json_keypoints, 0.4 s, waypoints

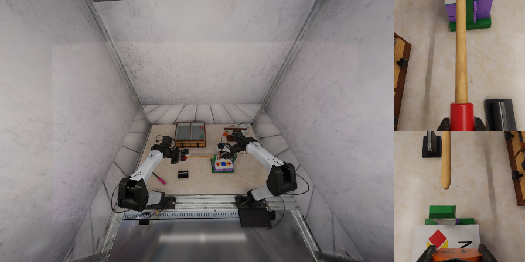R 275 -119 172, 3 70 -72, 100 0 3, 42. L 256 149 167, 13 -66 -74, -99 -3 -15, 20. Camera -117 59 902, 65 -1 -76, -1 -100 0
{"right": {"points": [272.3, -202.8, 257.6, 244.6, -118.9, 170.7, 306.1, -119.1, 172.7]}, "left": {"points": [240.4, 228.3, 256.0, 236.8, 148.9, 163.9, 276.1, 150.1, 169.9]}}

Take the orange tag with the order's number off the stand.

{"right": {"points": [265.6, -203.0, 256.6, 238.7, -117.6, 172.9, 289.2, -116.5, 173.0]}, "left": {"points": [240.3, 228.3, 256.0, 242.9, 149.0, 164.9, 270.1, 149.9, 169.2]}}
